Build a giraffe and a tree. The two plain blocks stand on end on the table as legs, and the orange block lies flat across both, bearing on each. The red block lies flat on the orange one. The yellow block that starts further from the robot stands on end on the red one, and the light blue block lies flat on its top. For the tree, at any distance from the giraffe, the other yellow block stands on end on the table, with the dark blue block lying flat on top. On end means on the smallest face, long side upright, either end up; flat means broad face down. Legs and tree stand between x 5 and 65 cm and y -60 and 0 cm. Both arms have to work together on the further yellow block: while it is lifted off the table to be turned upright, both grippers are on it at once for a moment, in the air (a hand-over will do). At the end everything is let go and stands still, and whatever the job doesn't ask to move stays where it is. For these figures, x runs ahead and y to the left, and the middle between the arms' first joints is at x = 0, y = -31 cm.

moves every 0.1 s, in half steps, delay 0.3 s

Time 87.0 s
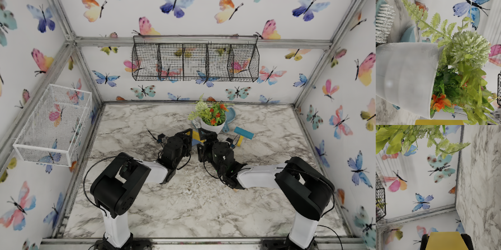C551 R514682378456523587497596473084 L503685385538522590500403524029

R497508503502500496483
R497508500
R497510500
R500508500
R500504500
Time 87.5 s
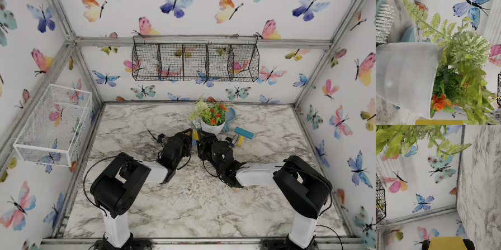C551 R514682380456523587497596473054 L503685385538522590500403524029

hold
hold
hold
R501500501501500501460
R500500500500500500460
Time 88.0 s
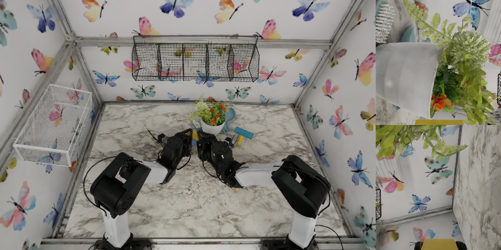C551 R514683380456524587499596473054 L503685385538522590500403524029

R500502500500500500465
R499502499500500500472
R500502500500500500472
R500502500500500500472
hold
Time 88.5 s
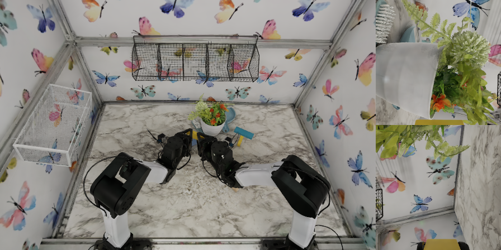C551 R514683380456523587499597474029 L503685385538522590500403524029

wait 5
L500502500500502500530
L500502500500502500530
R513498488 L492498491500500500525
R527494473 L480496483
R545492457493500493490 L472486469503502503500
R556480445492500488490 L471466461511508504500
R556460443486498475490 L479458470525520513500
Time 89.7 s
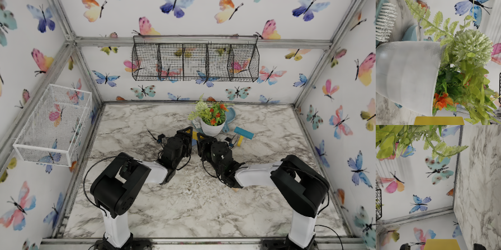C551 R515685379456524587500596473029 L502688384539524589501403526058

R556464440477498459490 L485466484534530523500
R566480433464498441490 L493486501544542538500
R578494428455498431490 L499498508550552547500
R584500420449498425490 L502512514552556553500
R590508412447498422490 L505520514551556554500
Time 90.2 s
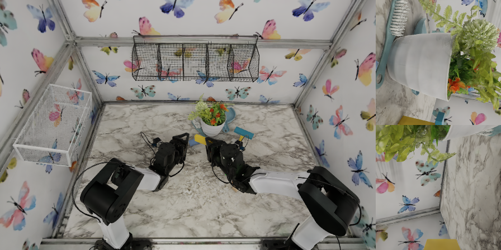C551 R524679370459534585510594467029 L498687378545523586511403521058

R596512407445500420490 L507510517553558554500
R604510403444500419490 L510498523556558552500
R607502403445500420490 L507494526559558552500
R609496403447502422490 L503508521556556552500
R609498409449502425490 L499522517551556554500
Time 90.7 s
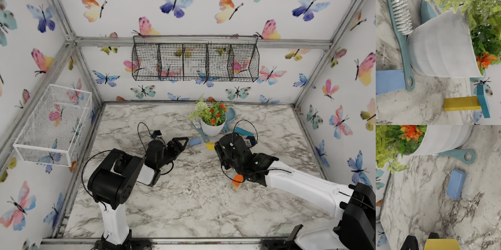C551 R534674360478566572543573447029 L496694381564524573542410492058

R610502413449502425490 L495530515549556555500
R608506420455502431490 L495532515549554555500
R602504426459502435490 L493536517546554555500
R586510437465500445490 L493544514545554557500
R570512449472498453490 L493548514542552556500
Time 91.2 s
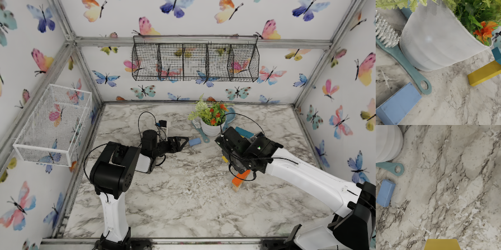C551 R546671349506585552564536432029 L496696386578526557558434452058

R553512464478498463490 L498552510539552556500
R540508473483498472490 L502554506538552558500
R532500479489498478490 L505550503535550555500
R527492482493500483490 L506546500532548552500
R527488482495500486490 L504540499524538543500
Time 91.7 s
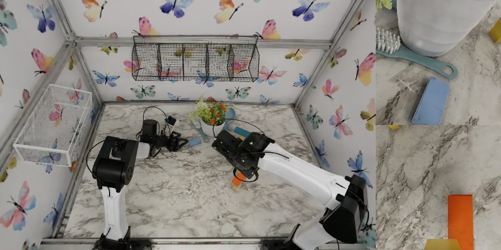C551 R555675342528589536570507429029 L497702392582542540553474419058

R525488483495500488490 L506536498518530535500
R525488483495500488490 L507530493508520525500
R525488483495500488490 L507524493502514517500
R524488484496502490490 L503516497499508511500
R519490488498500491490 L501510501500504506500
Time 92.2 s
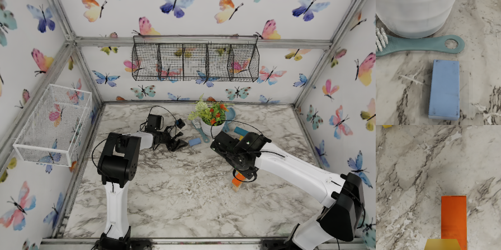C551 R556676342530589535571504430029 L499707392578555529536499407058

R513492491 L501504504
R506494495 L500504506
R503494497 L500504506
R500496500 L500504506
R500496500 L501502507
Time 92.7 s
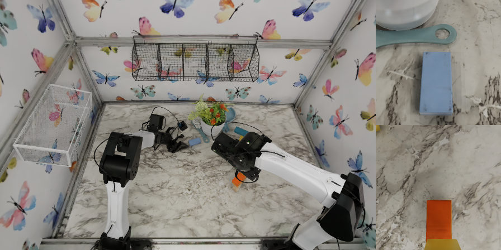C551 R558675340534588533571499430029 L500709391577558527533499406058

L501500504
hold
hold
hold
hold
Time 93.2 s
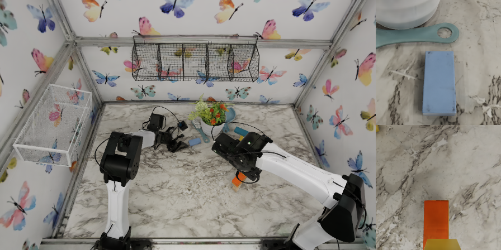C551 R559675340534588533571499430029 L500709392577558527533500406058

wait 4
R503508516 L516510512
R508516530503500503490 L535522525500496500500
R511524530500500503490 L548530527
R513530523499502501490 L550530523
R509530510 L538518519501496499500
R504530504 L528508523
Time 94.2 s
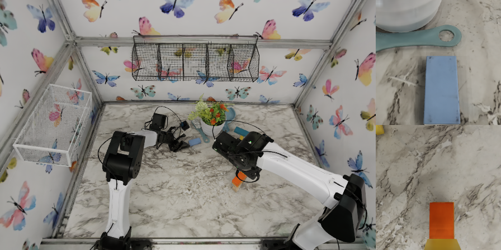C551 R559675342533588535571501429029 L503712393576559526532500405058

R503528500 L520502522506498498500
R503524500 L516502518
R504522499496500498490 L513502512
R507520496495500497490 L511504509
R507516496495500497490 L508500509
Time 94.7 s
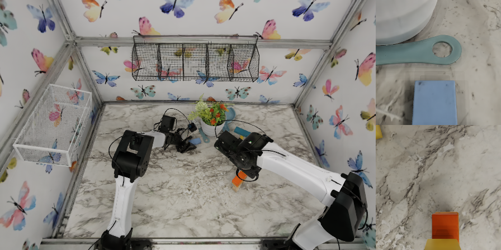C551 R560679344533588535570502428029 L510717395576560525532500405058

R507514496495500497490 L504498510
R506514498 L502498509
R506514498 L502498509
R506514498 L502498509
R506514498 L501498507
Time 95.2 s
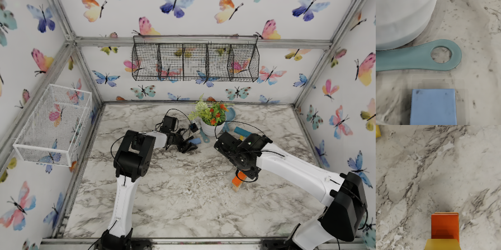C551 R560680344533588535570502428029 L512717395576560525531500405058

R506512498 L501498504
R503510497
R501508499496498498528 L500500503500500500460
R499506499497498500528 L501500501500500500460
R497504500499498499524 L500500500499500501461
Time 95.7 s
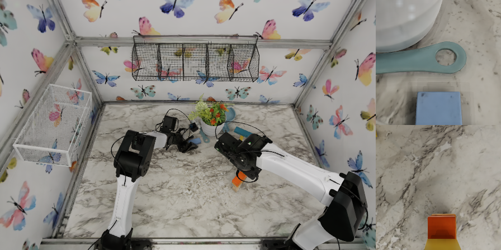C551 R561681344534588534569501428029 L512717396576559527532501405058

R499504499 L499500499499500501473
R499504499 L499500499497500500473
L500500497497502500473
hold
L499502496
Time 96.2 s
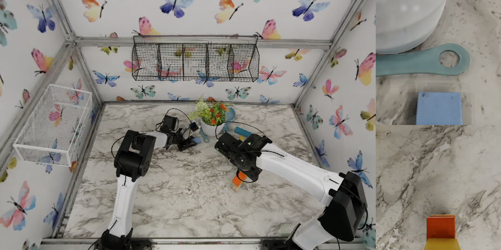C551 R561681344534588534570500429055 L512717396576559527533501406028

L499504496
L499502496
hold
hold
hold
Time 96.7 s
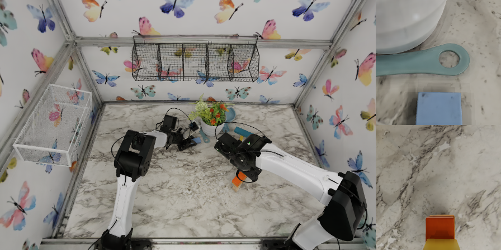C551 R561681344534588533570500429055 L512717396576559527533500406028

R496488496 L500492497
R491474492 L499482496
R488454487 L499462499500500500490
R484434482 L500444500500498500490
R487412477503490497500 L496422496501490501490
R492400470505478493500 L493402493503482500490
R519382473506466489500 L491382478507472499490
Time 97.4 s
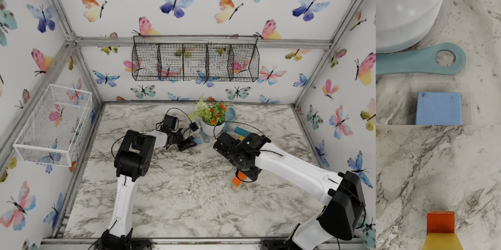C551 R559678343534588534571499429055 L512717396576560525532498405028

R547362480509458486500 L491380460507466499490
R574350490513452488534 L491388433504464499490
R587348498516446488534 L491388423504464502490
R603382513519442488518 L487384413506464500490
R603414526523438490500 L484378407506464500490
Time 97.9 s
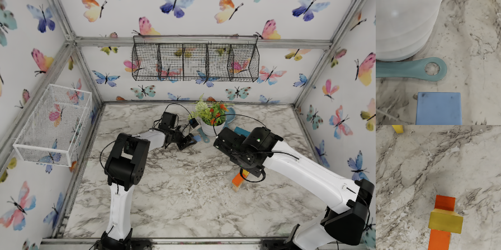C551 R557661339528587541582501443063 L511703389573561531541497409028

R590484532530438492500 L486380400504464499490
R563538538537434497500 L491384399503464500490
R538582533534434496500 L503394398503462500490
R523584538538436498500 L513404400500460500490
R513568536537442499500 L537424406500460500490
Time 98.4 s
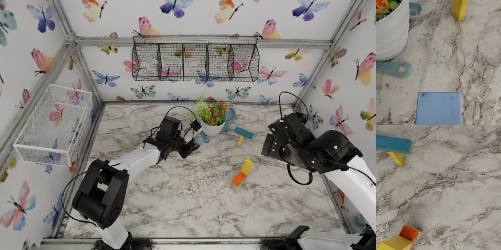C551 R581648340518581556595501467088 L512680369568560543554499416028

R512554532534450499500 L553438415497458500490
R505532530530462500500 L579452433500460500490
R503524527524472500500 L593454445503462497490
R500506524523482501500 L593470460504466496490
R506494519520490501500 L587484466503470497490
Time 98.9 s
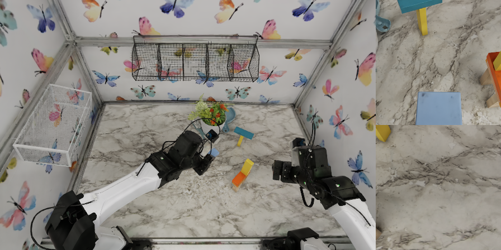C551 R593674338506578562600499492088 L526664344564560549561499421028

R502478520521494503500 L562492480504476496490
R496470520518496503500 L547492490506480495490
R493470519517496504500 L523494501507484493490
R492472518517496504500 L514492509507488493490
R493472517517496504500 L503482516509488492490
